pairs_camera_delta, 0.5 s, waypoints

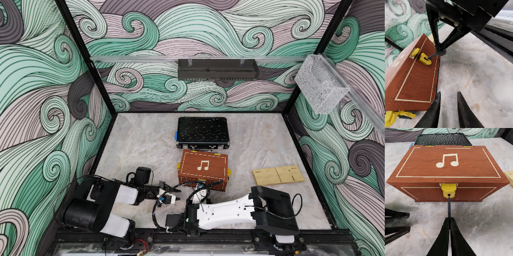R 35 291 786, 12 -23 97, 99 11 -10, 5. L -66 302 827, 92 20 32, -16 97 -16, 29. Camera 871, 0 -65 -76

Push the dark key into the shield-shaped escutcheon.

R: position x=+0 y=-5 z=-2 rotation rx=-0.3 ry=+0.0 rz=+0.1 grip=-5 | L: position x=+0 y=+0 z=+0 rotation rx=-0.1 ry=+0.0 rz=+0.0 grip=+1
